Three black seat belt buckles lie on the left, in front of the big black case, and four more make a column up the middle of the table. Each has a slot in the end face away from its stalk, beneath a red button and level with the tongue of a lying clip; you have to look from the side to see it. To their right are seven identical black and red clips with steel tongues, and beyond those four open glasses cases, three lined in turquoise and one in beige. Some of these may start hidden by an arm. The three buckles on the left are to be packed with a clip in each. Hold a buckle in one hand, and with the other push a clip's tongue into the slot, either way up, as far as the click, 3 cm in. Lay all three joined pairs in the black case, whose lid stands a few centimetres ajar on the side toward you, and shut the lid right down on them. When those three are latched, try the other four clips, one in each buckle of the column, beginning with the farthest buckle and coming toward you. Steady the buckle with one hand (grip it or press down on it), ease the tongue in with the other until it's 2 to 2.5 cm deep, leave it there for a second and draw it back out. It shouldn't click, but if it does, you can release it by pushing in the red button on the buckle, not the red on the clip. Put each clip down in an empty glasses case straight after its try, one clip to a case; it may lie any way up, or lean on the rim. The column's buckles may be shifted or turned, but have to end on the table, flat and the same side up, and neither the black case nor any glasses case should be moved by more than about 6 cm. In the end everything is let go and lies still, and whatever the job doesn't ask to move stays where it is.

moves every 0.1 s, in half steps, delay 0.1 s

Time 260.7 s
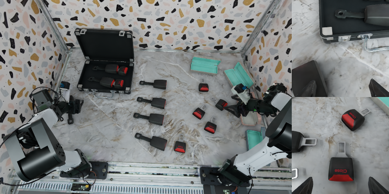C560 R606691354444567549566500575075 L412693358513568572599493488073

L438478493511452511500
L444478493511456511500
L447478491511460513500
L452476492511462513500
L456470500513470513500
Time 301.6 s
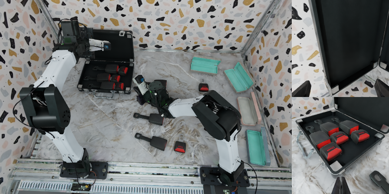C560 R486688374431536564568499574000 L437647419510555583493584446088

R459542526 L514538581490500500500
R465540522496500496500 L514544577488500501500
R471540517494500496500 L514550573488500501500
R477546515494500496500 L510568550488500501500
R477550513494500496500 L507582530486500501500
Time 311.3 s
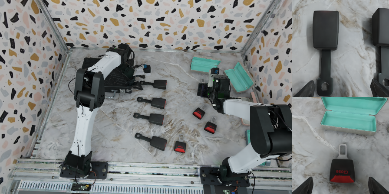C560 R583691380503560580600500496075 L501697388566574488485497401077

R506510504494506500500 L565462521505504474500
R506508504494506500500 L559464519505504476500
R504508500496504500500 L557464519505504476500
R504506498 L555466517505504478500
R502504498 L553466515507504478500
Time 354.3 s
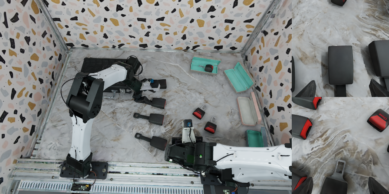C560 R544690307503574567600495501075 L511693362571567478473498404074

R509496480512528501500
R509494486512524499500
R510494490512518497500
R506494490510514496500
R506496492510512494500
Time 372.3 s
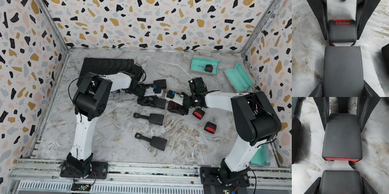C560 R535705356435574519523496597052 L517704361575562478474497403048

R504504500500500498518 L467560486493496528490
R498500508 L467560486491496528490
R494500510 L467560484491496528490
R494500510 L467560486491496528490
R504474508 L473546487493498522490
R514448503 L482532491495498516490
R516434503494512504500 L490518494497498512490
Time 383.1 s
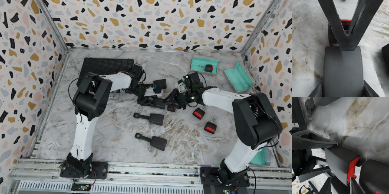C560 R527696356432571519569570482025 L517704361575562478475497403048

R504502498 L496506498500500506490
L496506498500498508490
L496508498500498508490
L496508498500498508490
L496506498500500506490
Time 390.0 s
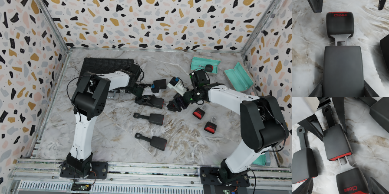C560 R534693356435574517550524583075 L514704362573564478474497403048

R527490485534462490500
R527490485534462490500
R525490483528468493500
R523490485524472493500
R519490485514482495500
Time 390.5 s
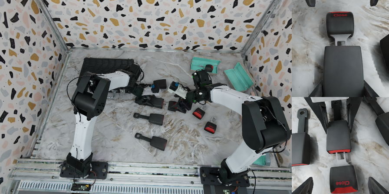C560 R537693355436575517530503595075 L514704362573564478474497403048

R515490485508490498500
R513490487
R513490487
R513490487
R513490487
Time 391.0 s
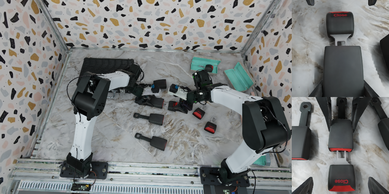C560 R537693355436575517524499597075 L514704362573564478474497403048

R511490489
R508494494
R502500494
R500502494
R498502496
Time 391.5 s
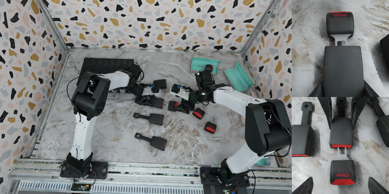C560 R539692354437575517525499597075 L514704362573564478474497403048

hold
hold
hold
R492514506 L494512496498498504490
R489530511500498502500 L490520494496498510490
R483548515 L486528491497498514490
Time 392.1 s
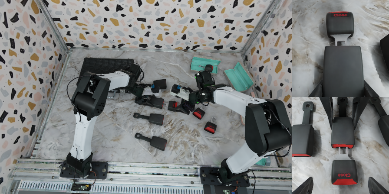C560 R539692354436575517525499597075 L514704362573564478474497403048

R481566517498496500500 L479536489495498518490
R483564515 L475546485493498522490
R481556513 L469554483491496526490
R482540509 L469554483491496526490
R484534507 L471554483491496526490
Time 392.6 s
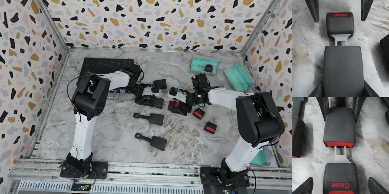C560 R537702356436575515524501597075 L514704362573564478474497403048

R488526505502498500493 L471554483491496526490
R490520504500498500493 L471554483491496526490
R492516502500498500495 L471554483491496526490
R492516500 L469554483491496526490
R492514500 L471554483491496524490
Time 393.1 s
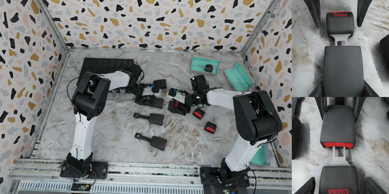C560 R537703356436575516524500597069 L514704362573565478474497403048

R492516500 L471554483491496524490
R492514498498498500460 L471554483491496524490
R494508498500500500460 L471554483491496524490
R496500502500500500460 L471554483491496524490
R500500502500502500460 L471554483491496524490
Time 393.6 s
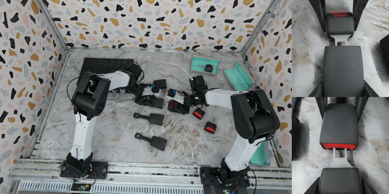C560 R536705356435575515523500597051 L514704362573565478474497403048

R500500502500500500460 L471554483491496524490
R506498500 L471554483491496524490
R510494500 L471554483491496524490
R516496497 L471554483491496524490
R522496495 L471554483491496524490
R522496493 L471554483491496524490
R526496491 L471554483491496524490
R530496491 L471554483491496524490
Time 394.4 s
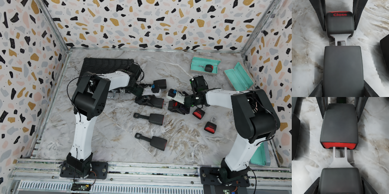C560 R537705356434574515523500597051 L514704362573565478474497403048

R531496488 L471554483491496524490
R528496491 L471554483491496524490
R524496491 L471554483491496524490
R520496493 L471554483491496524490
R520496493 L471554483491496524490
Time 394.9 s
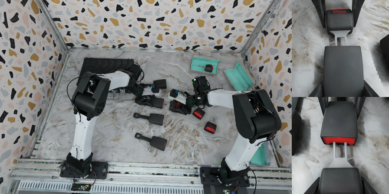C560 R538705356433573515522500597051 L514704362573565478474496403048

R520494493 L471554483491496524490
R520496493 L471554483491496524490
R516496495 L471554483491496524490
R508496500 L471554483491496524490
R502496502 L471554483491496524490
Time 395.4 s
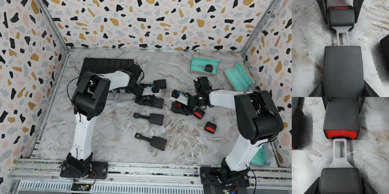C560 R540705354435574514523501597051 L514704362573565478474496403048

R500494504 L471554483491496524490
R500494504 L471554483491496524490
R498494506 L471554483491496524490
R498494506 L471554483491496524490
R498496506 L471554483491496524490
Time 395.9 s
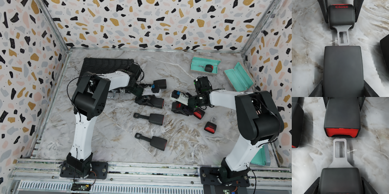C560 R541705354435575515523501597051 L514704362573565478474496403048

R498496504 L471554483491496524490
R498496504 L471554483491496524490
R498496504 L471554483491496524490
R498496504 L471554483491496524490
R498496504 L471554483491496524490
R498496504 L471554483491496524490
R498496504 L471554483491496524490
R498498504 L471554483491496524490
R498498502 L471554483491496524490
L471554483491496524490
L471554483491496524490
L471554483491496524490
R488498507500510500490 L471554483491496524490
R479496513500518500490 L471554483491496524490
R474500507500514500490 L471554483491496524490
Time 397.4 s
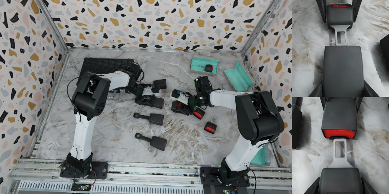C560 R540704356435574518526500597051 L514704362573565478474496403048

R472506495498506498490 L471554483491496524490
R470508495 L471554483491496524490
R466508498 L471554483491496524490
R470508497 L471554483491496524490
R468508500 L471554483491496524490
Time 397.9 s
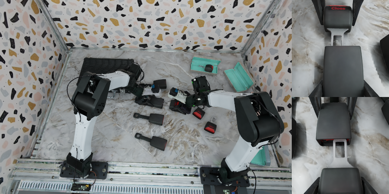C560 R538704356437575520530501595051 L514704362573565478474496403048

R464506500 L471554483491496524490
R460506502 L471554483491496524490
R458504502502494500490 L471554483491496524490
R458504502502492502490 L471554483491496524490
R460502502504492502490 L471554483491496524490
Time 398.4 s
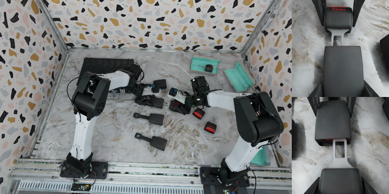C560 R538704356438576520532501595051 L514704362573565478474496403048

R466502502504492504490 L471554483491496524490
R470502499504492504490 L471554483491496524490
R470502499504492504490 L471554483491498524490
R470502499504492504490 L471554483491496524490
R470502499504492504490 L471554483493496524490
R470502499504492504490 L471554483493496524490
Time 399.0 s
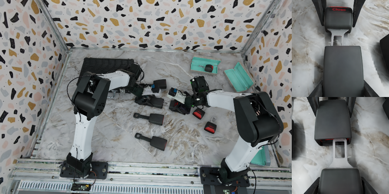C560 R538704356439577520532501595051 L513704362573565478475496403048

R472502499504492506490 L471554483493496524490
R472502499504492506490 L471554483493496524490
R472502499504492506490 L471554483493496524490
R472502499504492506490 L471554483493496524490
R488502495504492506490 L471554483493496524490
R504502490504492506490 L471554483493498524490
R506502490502492506490 L471554483493496524490
R515502485500492506490 L471554483493496524490
R521502483500494504490 L471554483493498524490
R523502481500494504490 L471554483493498524490
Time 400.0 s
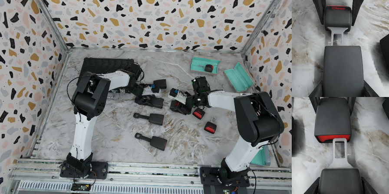C560 R539705356438576520530499595051 L513704362573565478475496403048

R523502479 L471554483493496524490
R521502483 L471554483493496524490
R509504488 L471554483493498524490
R499504488 L471554483493498524490
R495506488 L471554483493496524490
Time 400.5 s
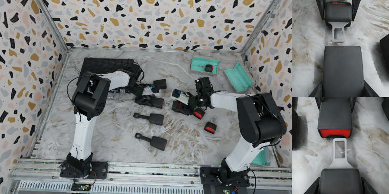C560 R541704356436574520528498596051 L513704362573565478475496403048

R496506490 L471554483493496524490
R490506492 L471554483493496524490
R492506492 L471554483493498524490
R496506494 L471554483493496524490
R502506494494502498490 L471554483493496524490
R502506496494502498490 L471554483493496524490
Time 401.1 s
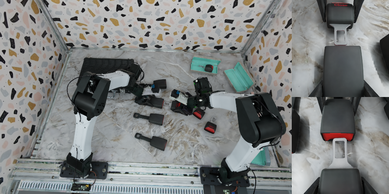C560 R540704355436574520527498596051 L513704362573565478475496403048

R502508496494502498490 L471554483493498524490
R502508496494502498490 L471554483493496524490
R502508494 L471554483493496524490
R502508494 L471554483493498524490
R502508494 L471554483493498524490
R502506496 L471554483493496524490
R502506498 L471554483493496524490
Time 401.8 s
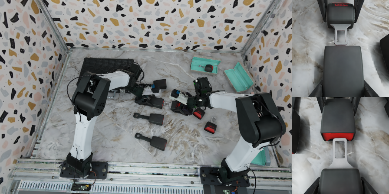C560 R540704355436574519528500596051 L513704362573565478475496403048

R502506498 L471554483493498524490
R502506498 L471554483493498524490
R502504500 L471554483493496524490
L471554483493496524490
L471554483493496524490
L471554483493498524490
L471554483493498524490
R500504500500500494490 L471554483493496524490
R500506500497500488490 L471554483493496524490
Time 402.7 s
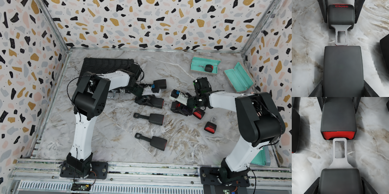C560 R540705355437575518528500596051 L513704362573565478475496403048

R498504500498500490490 L471554483493496524490
R498502502500500494490 L471554483493496524490
R500504500 L471554483493498524490
L471554483493498524490
L471554483493496524490
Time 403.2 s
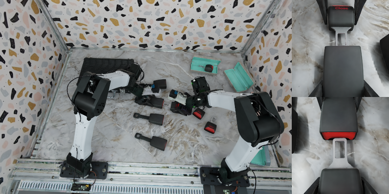C560 R539705355439577518528500596051 L513704362573565478475496403048

L471554483493496524490
L471554483493496524490
L471554483493498524490
L471554483493498524490
L471554483493498524490
R492502500496502500490 L471554483493496524490
R480502503492502500490 L471554483493496524490
R474500507494502500490 L471554483493496524490
R474500507 L471554483493498524490
R486500503 L471554483493496524490
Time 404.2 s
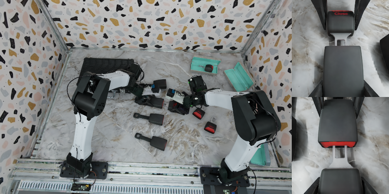C560 R536705356439578516528502596051 L513704362573565478475496403048

R488500505 L471554483493496524490
R486500505 L471554483493498524490
R486500505 L471554483493498524490
R482500507 L471554483493496524490
R480500507 L471554483493496524490
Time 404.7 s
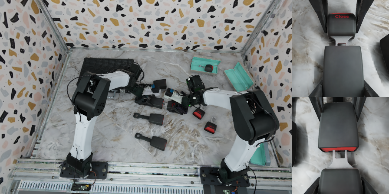C560 R535705356440579516529503596051 L513704362573565478475496403048

R480500507 L471554483493498524490
R484500507502498502490 L471554483493498524490
R492500504 L471554483493496524490
R498500502 L471554483493496524490
L471554483493498524490
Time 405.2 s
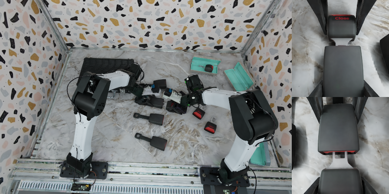C560 R534705356441579516529503596051 L513704362573565478475496403048

L471554483493498524490
L471554483493496524490
L471554483493496524490
L471554483493496524490
L471554483493496524490
L471554483493496524490
L471554483493498524490
L471554483493498524490
L471554483493496524490
L471554483493498524490
L471554483493498524490
L471554483493498524490
L471554483493496524490
L471554483493496524490
L471554483493498524490
L471554483493496524490
L471554483493496524490
L471554483493496524490
R510500496502498504490 L471554483493498524490
R524500491502496504490 L471554483493498524490
R537500484502494504490 L471554483493496524490
R549500478 L471554483493496524490
R563500473 L471554483493498524490
R567500471496500494490 L471554483493496524490
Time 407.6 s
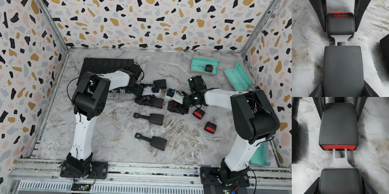C560 R537705356437576516526501597051 L514704362573565478475496403048

R565488471496502494490 L471554483493496524490
R559478471496502494490 L471554483493496524490
R547452472496502494490 L484526491497498514490
R533424476 L498498498498500506490
R536408490500506496490 L498496498498500506521
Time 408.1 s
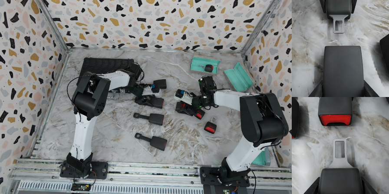C560 R547702353439578516528503596051 L513704362573565478475496403048

R544400506502516496490 L498496498498500506521
R542426506500516496490 L500496500502500504518
R556450507498524494490 L506488510508500498500
R571470513496534494490 L505484512508500496500
R565476513496532494490 L504484510508500496500
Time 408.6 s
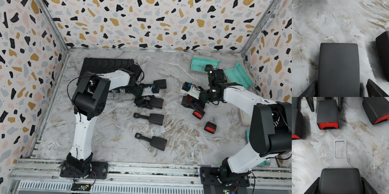C560 R555691356442578523537500593051 L512705360570567476475491404066

R571472523500536494490 L493468514508500496500
R573472526502538494490 L481454517508500498500
R567472527504536494490 L479450517508500498500
R574470532506540494490 L469426520510500496500
R574468536508540494490 L461402524512500491500
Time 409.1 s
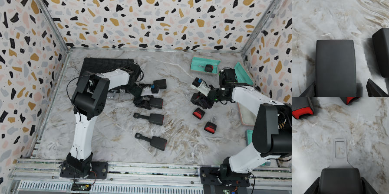C560 R567691361450580533556501583051 L509705359567569473475487404066

R570468535508538494490 L463392528515500489500
R574466538510540492490 L486392503523502483500
R574464540510540492490 L513398475529504477500
R576462542510540492490 L526408459531504474500
R582462546512542491490 L540422456533502472509
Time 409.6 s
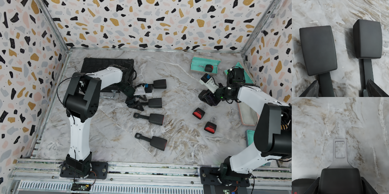C560 R578691365460581542571498571051 L500699352563571469478479405066

R584464548512544491490 L546432464537500470509
R578470542510542494490 L545438476537498470506
R584474544508544492490 L546446494537498470500
R592476548508548492490 L548454508536498468500
R580476540506542492490 L545458518534498468500
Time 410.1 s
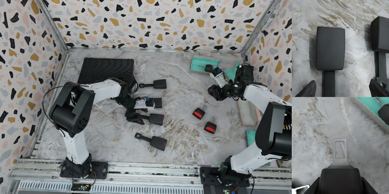C560 R591689372474581552585494552051 L501698336562572470477480405074

R586474542508544492490 L544450530533500468500
R590472544508546492490 L542438544534500468500
R582474540508540492490 L542432550534502468500
R588472542510544492490 L540432546533502470500
R592470542510546492490 L538434542531502470500
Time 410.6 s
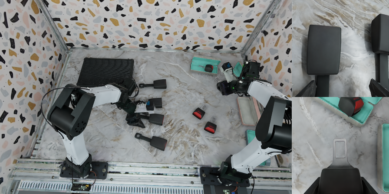C560 R605689379491582557595490530051 L502701333563572472479482404074

R578470536510540492490 L538434540531502470500
R586470538510542490490 L536438536527502473500
R590472538510544490490 L531452529521504477500
R600484541510540492490 L523470521513504483500
R604492539510534492490 L517484515508502490500
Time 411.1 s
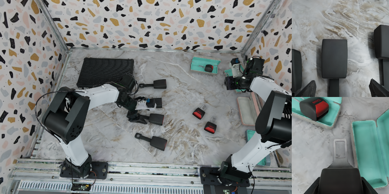C560 R618689386506581559599487509051 L505694337570569479477494403074

R579490526508524494490 L510492510506502494500
R557498525508516494490 L504498506
R541500526508510494490
R535498528510508494490
R537500526508508494490
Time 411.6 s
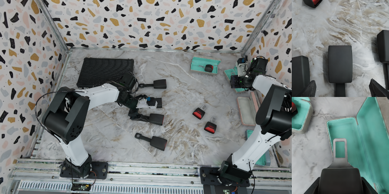C560 R626695389510581557599486501051 L507692338572567481476497403074

R537494524510508494490
R535486524510506494490 L498504500
R533484522510506494490
R531482523510506494490 L498504498
R529484521510506494490 L498504498
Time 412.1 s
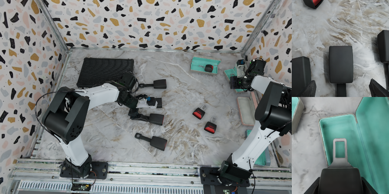C560 R628699391511581557599486500051 L507692339572567481476498403074

R529488521510506494490 L498504498
R527488517508506494490 L498506498
R527490517508506494490 L498504498
R527494515508506494490 L498504498
R525496513506506494490 L498504498
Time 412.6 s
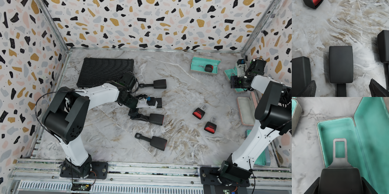C560 R629699392511580559599486500051 L507692339572567481476498403074

R525496511506506494490 L498504498
R523494511506506494490 L498504500
R523496511506506494490 L498504500
R522494509504506494490
R522494507504506494490
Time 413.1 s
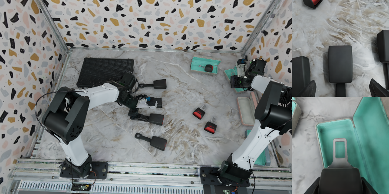C560 R629699393511580559599486500051 L507692338572567480476497403074

R522494507504506494490
R520496507504504496490
R518494505502504496490
R514496501
R506494498
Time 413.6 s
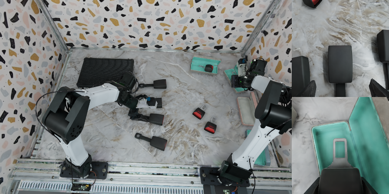C560 R631699394513578561599485499051 L507692338572567480476497403074

R504496498
R504496498
R504496498
R502496498
R496496498
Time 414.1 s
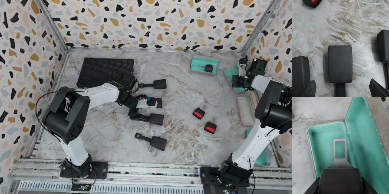C560 R633699394515578560599483497051 L507692338572567480476497403074

R492496500
R490496500
R490498500
R490498500500498502514
R492496500502498502509
